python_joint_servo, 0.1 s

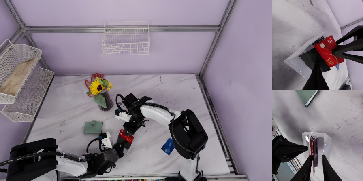R joints 38 105 77 -54 -21 -13, 245 -28 83, -15 36 -92, 77 -54 -33, 23. L joints -71 94 23 33 -33 -81, 191 8 46, 72 -45 -52, 10 -68 72, 0. Camera -115 -65 882, 63 -1 -78, -2 -100 0
right.servo_j([0.667, 1.841, 1.340, -0.937, -0.370, -0.225])
right.gripper.move(0.023)
left.servo_j([-1.243, 1.647, 0.394, 0.577, -0.583, -1.414])
left.gripper.move(0.000)

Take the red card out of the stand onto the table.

right.servo_j([0.674, 1.833, 1.316, -0.907, -0.355, -0.214])
left.servo_j([-1.248, 1.643, 0.387, 0.558, -0.570, -1.411])
